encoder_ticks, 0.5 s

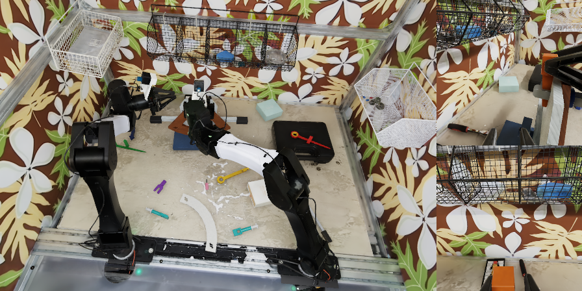R joints 51 126 103 19 46 5, 478 101 268, 99 9 -7, 9 -100 -3, 26. L joints 8 116 75 45 74 -5, 497 210 235, 40 -92 0, -92 -40 3, 23. Camera -158 2 876, 57 2 -82, 8 -100 3
2629,3483,3221,2264,2576,2103,26,2136,3372,2897,2564,2885,1995,23

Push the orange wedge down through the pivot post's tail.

2672,3405,3119,2280,2611,2101,27,2136,3372,2897,2564,2885,1995,23
